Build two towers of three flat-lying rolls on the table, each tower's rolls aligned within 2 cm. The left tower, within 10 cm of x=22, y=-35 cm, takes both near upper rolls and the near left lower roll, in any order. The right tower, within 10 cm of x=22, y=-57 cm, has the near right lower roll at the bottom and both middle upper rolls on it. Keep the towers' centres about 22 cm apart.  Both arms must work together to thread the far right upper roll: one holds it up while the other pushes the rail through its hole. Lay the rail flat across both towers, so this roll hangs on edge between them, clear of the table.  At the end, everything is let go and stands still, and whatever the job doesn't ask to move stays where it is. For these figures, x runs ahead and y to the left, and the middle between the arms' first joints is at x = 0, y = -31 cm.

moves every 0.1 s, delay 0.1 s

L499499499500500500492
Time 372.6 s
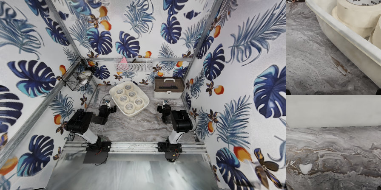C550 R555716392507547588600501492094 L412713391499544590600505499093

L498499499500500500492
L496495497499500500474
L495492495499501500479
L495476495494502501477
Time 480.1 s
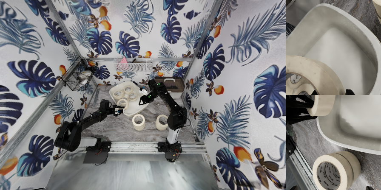C550 R493669368437578491559555559071 L454696366578546542505562422026

R466494498492496508500 L503471478519514494490
R469493499492496508500 L503475481517513494490
R468492500493496508500 L502479480516512495490
R470494499493496507500 L502478482516511495490
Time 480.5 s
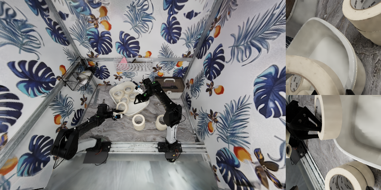C550 R485667368434574486554560559071 L454696359582542538500567426026

R475496497493496506500 L502476486516510495490
R480497497494497505500 L502476491515509495490
R483497497495498504500 L502478494513508495490
R484498497495498504500 L503479496512508495490
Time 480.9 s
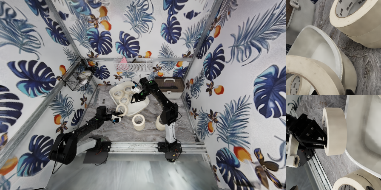C550 R479666369431570482550564558071 L454697354585540536496571430026

R484498498495498504500 L503480497512507495490
R484499499495497504500 L503480498513507495490
R484500499495497503500 L502481498512507495490
R486500498496498503500 L502480499512506495490
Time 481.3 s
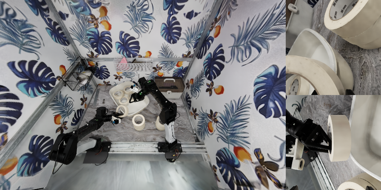C550 R476665369430568480548566558071 L454698352586538534494573432026

R490500497496498502500 L503478501511506495490
R492500497496499502500 L503478502510505495490
R494500498497499502500 L503477503510505495490
R494501498497499502500 L503478503509504495490
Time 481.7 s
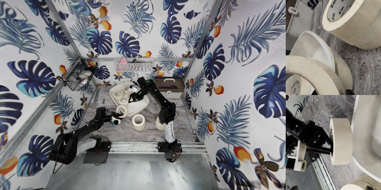C550 R474665369430568479547567558071 L454698351587537533493574433026

R494501498497499502500 L502479503509504496490
R494502499497499502500 L502481502508503496490
R496502500 L502484502506503497490
R498500500 L502487502505502498490
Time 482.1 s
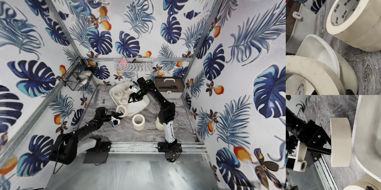C550 R473666368429566476546569556071 L454695351589533532494578437026

R499498500 L501491503503501499490
R500497500 L500495502
L500498502
hold
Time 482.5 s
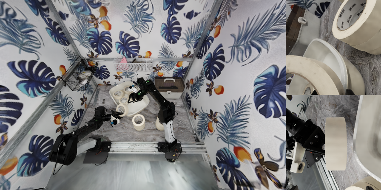C550 R473666368428566476545570556071 L454693352590531532494580440026

hold
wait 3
R491510496502499500495
R483519493
R480524491502499499500
